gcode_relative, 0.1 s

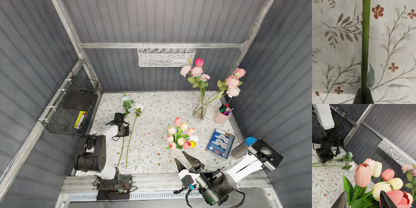R 49 -49 300, 81 58 10, 41 -68 61, 44. L 313 290 24, 33 0 -94, 1 -100 0, 2. Camera -122 65 891, 63 -2 -78, -3 -100 0

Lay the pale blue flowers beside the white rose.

T1 G91 G1 X0.0 Y0.0 Z0.0 A0.0 B0.0 C0.0 S44.8
T2 G91 G1 X0.7 Y0.2 Z0.3 A0.0 B-0.1 C0.0 S27.7
